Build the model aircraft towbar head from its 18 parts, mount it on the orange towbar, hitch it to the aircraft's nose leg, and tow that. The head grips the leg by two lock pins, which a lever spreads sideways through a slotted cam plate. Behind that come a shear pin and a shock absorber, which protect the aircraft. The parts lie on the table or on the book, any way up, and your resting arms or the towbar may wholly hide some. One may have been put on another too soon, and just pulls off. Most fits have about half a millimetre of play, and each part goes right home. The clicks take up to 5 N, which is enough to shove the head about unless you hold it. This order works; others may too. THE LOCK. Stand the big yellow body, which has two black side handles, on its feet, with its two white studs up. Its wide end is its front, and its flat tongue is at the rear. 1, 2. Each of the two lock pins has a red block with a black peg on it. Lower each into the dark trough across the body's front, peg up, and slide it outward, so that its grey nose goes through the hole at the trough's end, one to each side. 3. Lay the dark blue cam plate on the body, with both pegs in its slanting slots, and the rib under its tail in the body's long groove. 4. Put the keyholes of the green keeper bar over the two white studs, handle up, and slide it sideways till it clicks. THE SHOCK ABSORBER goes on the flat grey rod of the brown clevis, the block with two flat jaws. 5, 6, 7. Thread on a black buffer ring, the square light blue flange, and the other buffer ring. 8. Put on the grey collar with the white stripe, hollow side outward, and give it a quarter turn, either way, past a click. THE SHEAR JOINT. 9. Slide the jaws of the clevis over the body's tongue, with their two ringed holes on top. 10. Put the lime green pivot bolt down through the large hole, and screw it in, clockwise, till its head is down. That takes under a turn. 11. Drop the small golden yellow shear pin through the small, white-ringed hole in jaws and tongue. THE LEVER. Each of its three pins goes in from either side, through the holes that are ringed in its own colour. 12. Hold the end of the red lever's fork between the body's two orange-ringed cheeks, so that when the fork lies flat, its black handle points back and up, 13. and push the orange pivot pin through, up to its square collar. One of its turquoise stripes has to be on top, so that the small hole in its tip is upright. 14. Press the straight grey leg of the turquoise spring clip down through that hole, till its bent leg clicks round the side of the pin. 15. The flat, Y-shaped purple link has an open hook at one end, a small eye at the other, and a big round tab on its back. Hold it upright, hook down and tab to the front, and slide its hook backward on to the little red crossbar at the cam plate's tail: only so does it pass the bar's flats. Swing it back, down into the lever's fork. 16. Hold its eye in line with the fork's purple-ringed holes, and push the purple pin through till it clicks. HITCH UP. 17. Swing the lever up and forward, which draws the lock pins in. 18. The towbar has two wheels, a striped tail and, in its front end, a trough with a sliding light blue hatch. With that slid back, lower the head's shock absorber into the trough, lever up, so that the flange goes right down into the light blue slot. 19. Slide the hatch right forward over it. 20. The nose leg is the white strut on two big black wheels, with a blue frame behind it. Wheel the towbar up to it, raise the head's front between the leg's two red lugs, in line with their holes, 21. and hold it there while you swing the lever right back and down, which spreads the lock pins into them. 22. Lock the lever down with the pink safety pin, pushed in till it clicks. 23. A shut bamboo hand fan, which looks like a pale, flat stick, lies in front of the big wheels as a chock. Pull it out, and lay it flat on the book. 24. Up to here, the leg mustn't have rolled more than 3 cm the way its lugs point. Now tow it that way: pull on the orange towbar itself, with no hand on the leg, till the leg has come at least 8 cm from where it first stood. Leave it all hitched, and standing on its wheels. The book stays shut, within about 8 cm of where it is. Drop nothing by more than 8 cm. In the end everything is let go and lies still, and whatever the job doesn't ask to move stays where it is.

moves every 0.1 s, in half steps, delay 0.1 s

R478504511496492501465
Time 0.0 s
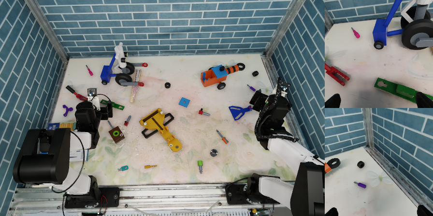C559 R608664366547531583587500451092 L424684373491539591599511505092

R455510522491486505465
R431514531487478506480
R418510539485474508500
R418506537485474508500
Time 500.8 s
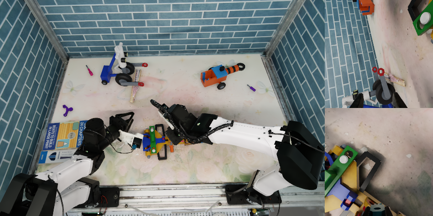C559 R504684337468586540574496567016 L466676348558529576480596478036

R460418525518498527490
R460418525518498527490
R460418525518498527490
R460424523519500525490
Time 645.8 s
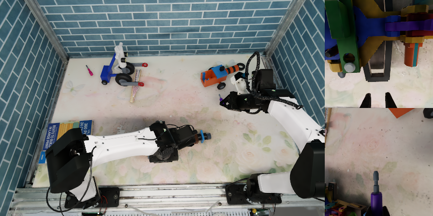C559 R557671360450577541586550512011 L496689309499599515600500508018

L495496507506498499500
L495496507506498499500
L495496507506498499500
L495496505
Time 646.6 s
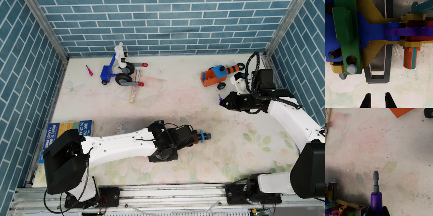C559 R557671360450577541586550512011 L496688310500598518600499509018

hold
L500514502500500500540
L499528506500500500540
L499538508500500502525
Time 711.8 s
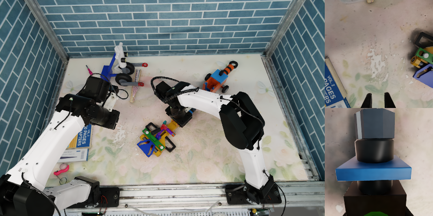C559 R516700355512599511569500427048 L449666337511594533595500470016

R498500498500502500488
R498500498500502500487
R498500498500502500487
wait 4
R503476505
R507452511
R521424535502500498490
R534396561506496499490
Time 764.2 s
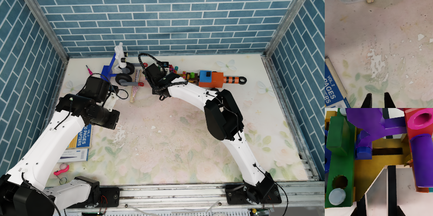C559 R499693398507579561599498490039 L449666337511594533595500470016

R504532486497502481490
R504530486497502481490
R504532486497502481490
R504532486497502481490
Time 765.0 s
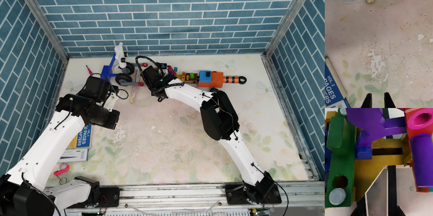C559 R499696398512578562599493489039 L449666337511594533595500470016

R504524482496500485490
R504522484496500487490
R504516486495500491490
R504510488497502495490
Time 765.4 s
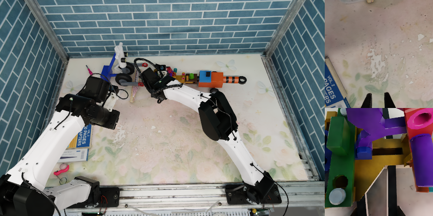C559 R499698398515577562599490489039 L449666337511594533595500470016

R506510489495500495490
R505510491495500495490
R505510491495500495490
R505510491497500495490
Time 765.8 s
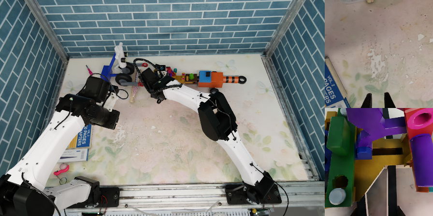C559 R498698398515577562599490489039 L449666337511594533595500470016

R505510491
R507510493
R507510493
R507510493
R507510493
R507508493
R507508493
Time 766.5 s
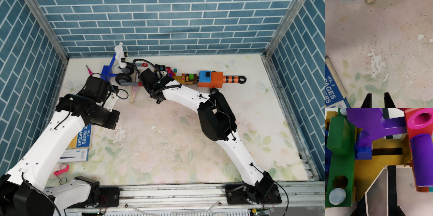C559 R498698397516577562599489488039 L449666337511594533595500470016

R507508495494498497490
R507508495494498497490
R507506495494498497490
R507506495494498497490
R505506495494498497490
R505506495
R505504497496498499517 L500500500500500500523
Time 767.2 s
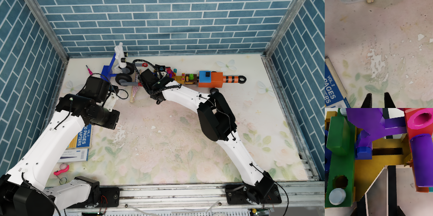C559 R498698397516577562599489488039 L449666337511594533595500470016

R505504497496498499517 L500500500500500500523
R502502498498500500513 L500500500500500500513
R488490510505502509500
R486486514507502511500
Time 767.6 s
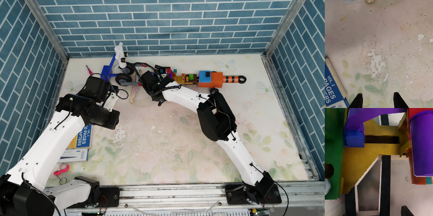C559 R501700395519579558598483491055 L449666337511594533595500470038

R486486514507502511500
R486486514507502509500
R486484512507502509500
R485472494507500507500 L510502528506494497500
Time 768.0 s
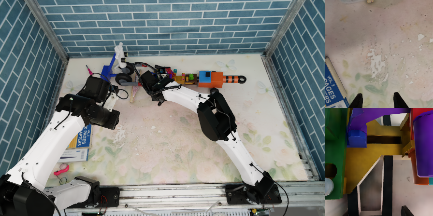C559 R499700395517579559598485491055 L449666338511594533595500470038

R484466473505500505500 L519506553513490496500
R489452462 L527506579519482493500
R488438454 L533504594526478489500
R492432454 L534498600530476488500
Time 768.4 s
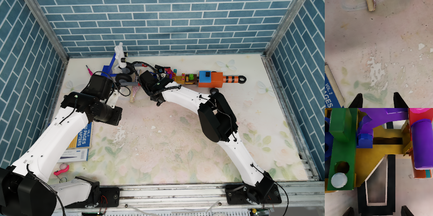C559 R497695392515578561599489491055 L452668345511592537597499475038

R514434474500500502500 L536494604534472485500
R532438490495498503500 L538492606535472483500
R538442503494498503500 L536492600533472482500
R546466515490490511500 L536492600533472480500
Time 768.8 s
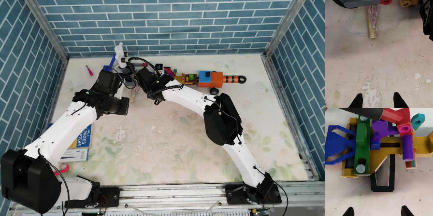C559 R496684390510578562600494492055 L457669359512586550599495485038

R555490524490482517500 L540490601533472478500
R550504521490480517500 L536486590531474480500
R541504524497476524500 L540484592534474476500
R527502524502470529500 L543480595536472473500
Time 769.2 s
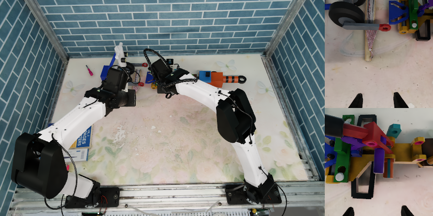C559 R506685394501582557600501496055 L463670370512578561599488496038

R516500514505472525500 L537478582534476476500
R518490519511470526500 L541478582534474472500
R522484517516468529500 L542474587537472469500
R535484507520464529500 L550476592540470463500
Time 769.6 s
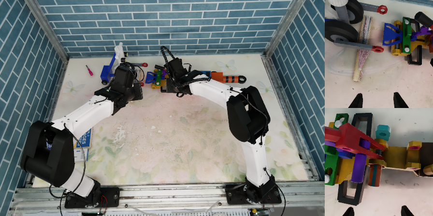C559 R513689394483581556599514509055 L469671382513567573597476505038

R542478506524462530500 L552476592542470459500
R540468500532458531500 L553468586543470455500
R538462491536456529500 L551460582545470452500
R536456477542454528500 L548460573543472450500
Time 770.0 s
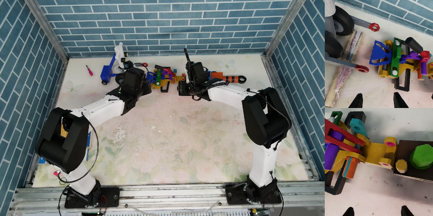C559 R525689392466573559594524524055 L477673392514554583590458512038

R534452471547454525500 L547460569544472448500
R534448460552454521500 L544460561542474447500
R533444452554456520500 L543460554542476445500
R515450468544466514500 L529458540534482458500
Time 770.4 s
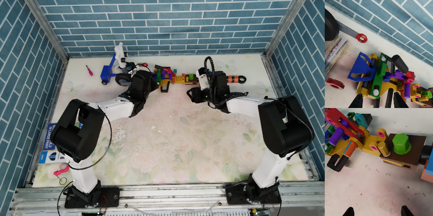C559 R534687384449559563586528543055 L484673399514538591578438514038

R513450462545466512500 L526456534532484458500
R515454452547466509500 L526456532532484456500
R517466450539472508500 L523466525528486461500
R522468445542472506500 L526478520526488461500
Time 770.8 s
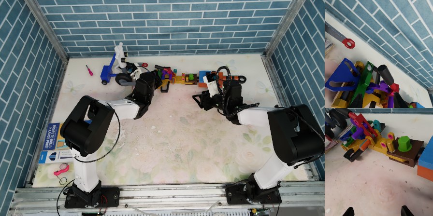C559 R538683377440547565579523557055 L487671403514526596565425511038

R519466440546470504500 L524478517526488457500
R516474442540474504500 L520476515525490463500
R512476443540476502500 L518478513523490463500
R505476448540476502500 L515476510523492465500
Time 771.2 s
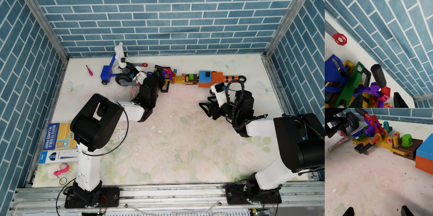C559 R542682369433536565573516566055 L490671404513516598553415507038

R508482445536478499500 L513476508521492467500
R507482450533480499500 L511480506518494470500
R503478466528484500500 L509482505515494478500
R500486472524486499500 L507482505515496480500
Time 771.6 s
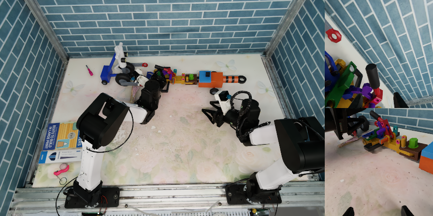C559 R544682363429529564569509572055 L491671404512510599544410503038

R500496474518490501500 L507486505512496484500
R500506472514492500500 L506490503510496485500
R502516474510492499500 L508490501510498487500
R501518476508492499500 L508492501510498487500
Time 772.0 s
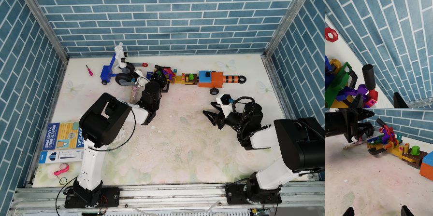C559 R544681360427524564567503574055 L492670404511505599538407500038

R503516476508494499500 L508494501508498487500
R501514476508494499500 L508496503508498489500
R501512480506494499500 L506496503505498491500
R500508484504494499500 L506494503505498493500
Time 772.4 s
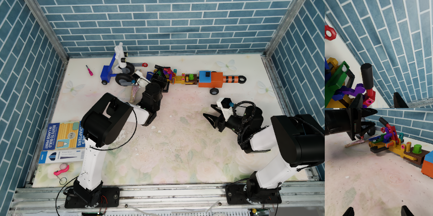C559 R544683359427523564566501575055 L492670404511503599535406499038

R500506486 L506494503505500495500
R500508486 L506496503505500495500
R500510486 L504498501
R500510486 L502500500
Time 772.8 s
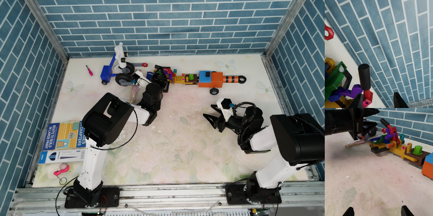C559 R544682359426522564565500576055 L493669405511502599533406498038

R500510488
R499508492
R501504496
hold
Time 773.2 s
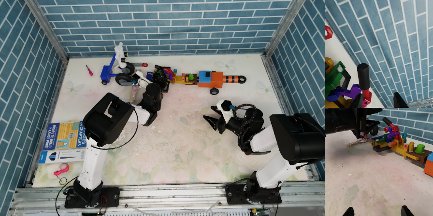C559 R544683357425522563564500577055 L493669404511501599532405497038

hold
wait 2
L499512518502500502500
L500518530
L501524538
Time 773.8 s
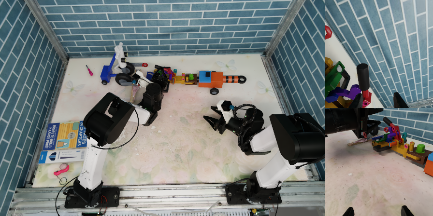C559 R544683357425522562564500577055 L494670406511500599532405497038

L496520532502502502500
L492510529
L492508525
L495506523
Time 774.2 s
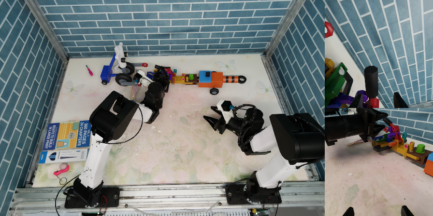C559 R544683357425522562564500577055 L494673410510500599532405497038

L498504516
L496504516
L496506516
L495508520
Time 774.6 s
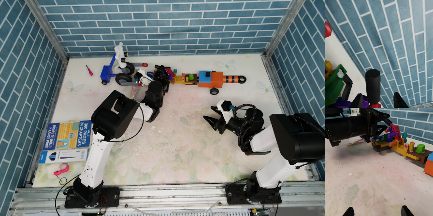C559 R544683357425522562564500577055 L495674412511499599531405496038

L493512519
L492510513
L493508509
L493504505
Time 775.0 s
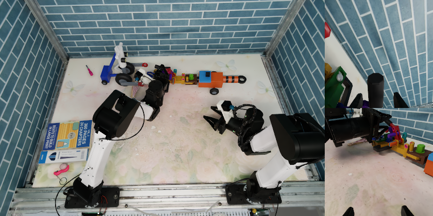C559 R544683357425522562564500577055 L495675414511499599531405495038

L493504505
L493504505
L493504505
L495504505
L497504504
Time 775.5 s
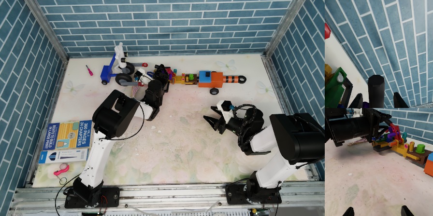C559 R544683357425522562564500577055 L494675415511499599531405495038

L500504502
hold
L500502500500500502468
L500502500500500502468
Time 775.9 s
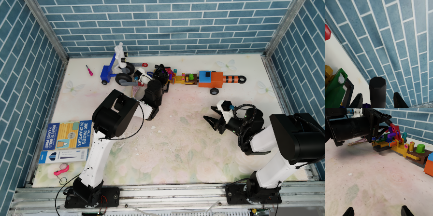C559 R544683357425522562564500577055 L494675415512499599533406495019

L500500500500500500484
L500500500500500500492
L500500500500500500492
L500500500500500500492
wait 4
L506490499501500504490
L512480498501500508490
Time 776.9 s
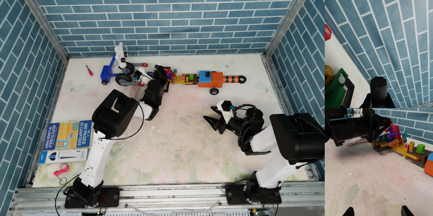C559 R544684357425522562564500577055 L494675415512499599534406495016

L514470498501500510490
L517460496502500512490
L515450496502500514490
L513442496502498514490
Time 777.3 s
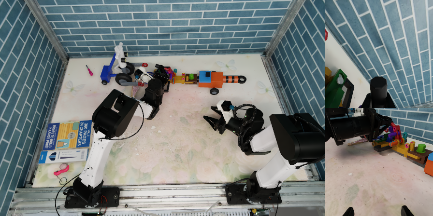C559 R544684357425522562564500577055 L495674415512500599538407496016

L510444497505498511490
L509448495505498505490
L507450495506498501490
L505452495506498499490
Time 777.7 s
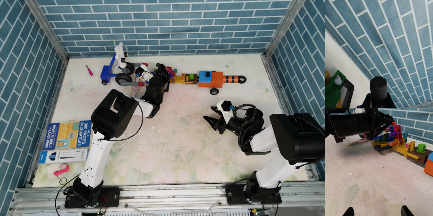C559 R544684357425522562564500577055 L496673416512502599543410497016

L505452495506498499490
L505452495506498499490
L505452495506500497490
L503454496509500493490
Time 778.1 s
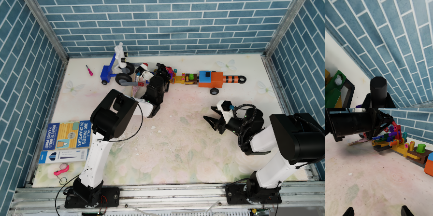C559 R544684357425522562564500577055 L496673415512505599546411499016

L503458496509500491490
L503458496511500491490
L502460498512500490490
L502462498512500490490
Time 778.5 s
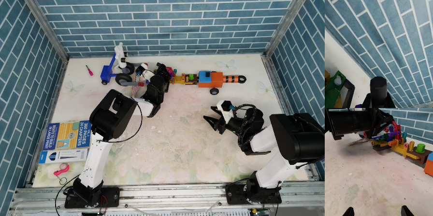C559 R544684357425522562564500577055 L496673415512505599547412499016

L500462500512500490490
L500464498510500489490
L500464500510500489490
L502472500509502491490
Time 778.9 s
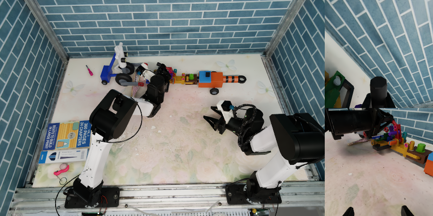C559 R544684357425522562564500577055 L496672415512505599546411499016

L504482499509502495490
L504490499506502497490
L502492500506500497490
L490494503
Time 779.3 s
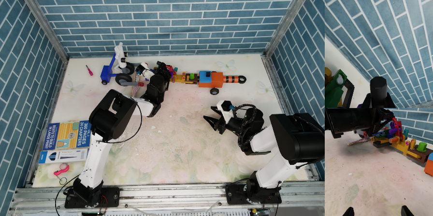C559 R544684357425522562564500577055 L497670415512502599545411497016

L481496505504500501490
L477498505
L477496505
L475492507
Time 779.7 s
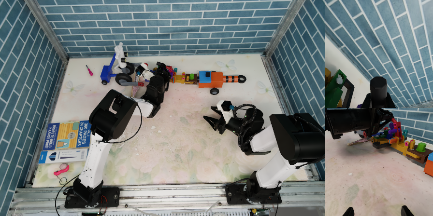C559 R544684357425522562564500577055 L496671414512503599545411497016

L473486508
L468488510
L466488509506498501490
L466488509506498501490
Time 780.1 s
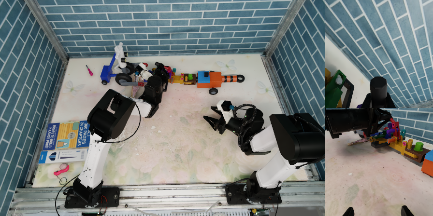C559 R544684357425522562564500577055 L494671414512502599545411496016

L472488510
L477488509
L481488509
L481488507
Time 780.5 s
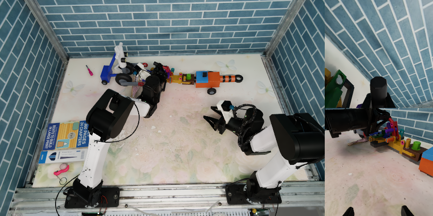C559 R544684357425522562564500577055 L493670415513502599545411496016

L481490507
L483490508
L483490506
L487490504
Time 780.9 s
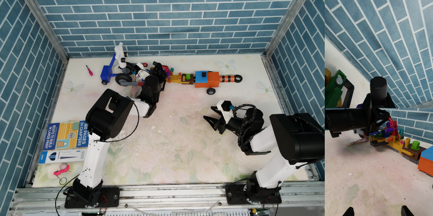C559 R544684357425522562564500577055 L491670415512501599546411496016

L496492501
L502494500
L504494499
L504496499
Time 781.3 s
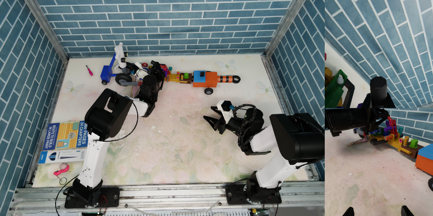C559 R544684357425522562564500577055 L490669416511500599546411495016

L504498499
L504498499
L504500499
hold
L506500497
L507500495498498502490
L505500497
hold
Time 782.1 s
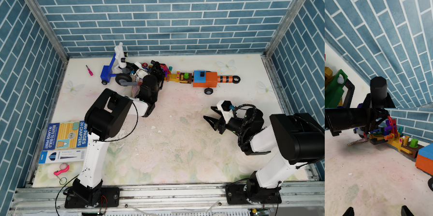C559 R544684357425522562564500577055 L490669416511500599546411494016

hold
L500506498
L500508500
L500506500
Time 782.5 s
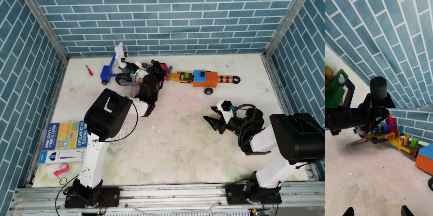C559 R544684357425522562564500577055 L490668415511499599546411495016

L500506500
L500506500
L500504500
hold
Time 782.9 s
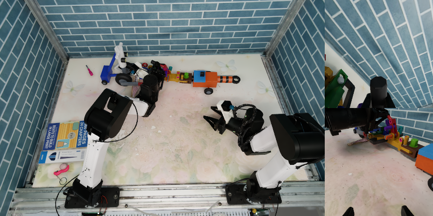C559 R544684357425522562564500577055 L490669415510501599546411496016

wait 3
L494498503
L483498504
L479498505
L477498503
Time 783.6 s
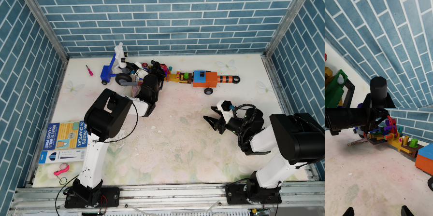C559 R544684357425522562564500577055 L490668415510501599546411496016

L471502504
L467506505
L465508505
L467506505
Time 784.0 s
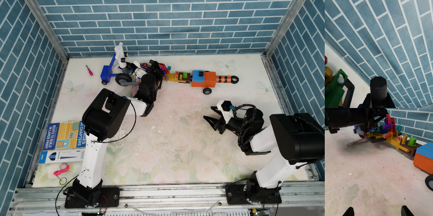C559 R544684357425522562564500577055 L488668415512501599546411495016

L465506503
L459506506502498502490
L469504504501496506490
L480502501502496512490
